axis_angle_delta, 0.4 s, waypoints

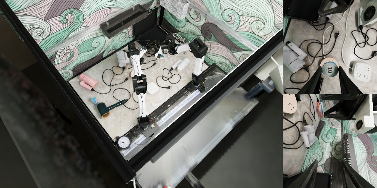R 456 -138 206, 58 81 -8, -4 13 99, 58. L 406 0 180, 11 -50 -86, -98 -22 1, 39. Camera -303 601 1401, 34 -30 -89, -64 -77 1

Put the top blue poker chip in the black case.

right position: -5.9 5.6 -1.9; rotation: -0.30 0.23 0.93 15.8; gripper: 5.4
left position: 0.0 0.0 -0.1; rotation: -0.81 0.46 -0.37 0.1; gripper: 3.6
